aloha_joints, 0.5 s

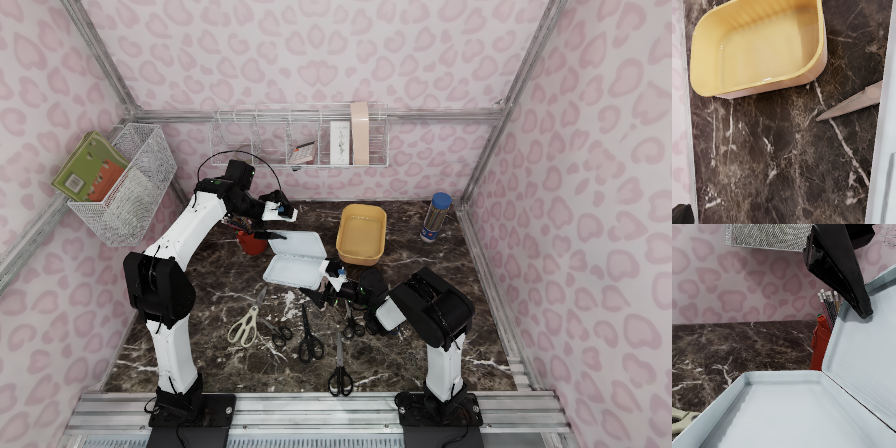R joints 35 110 32 80 -32 -4, 304 18 157, 38 92 1, 92 -38 9, 86. L joints -13 117 114 -60 36 88, 446 94 224, 20 -66 -72, -89 19 -42, 88. Camera -113 -59 885, 64 1 -77, 0 -100 -1
[-0.224, 2.037, 1.983, -1.046, 0.631, 1.536, 0.99, 0.614, 1.915, 0.558, 1.390, -0.559, -0.071, 0.96]

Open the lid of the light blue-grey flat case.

[-0.190, 1.913, 1.858, -1.079, 0.646, 1.575, 1.00, 0.607, 1.921, 0.563, 1.393, -0.579, -0.072, 0.81]
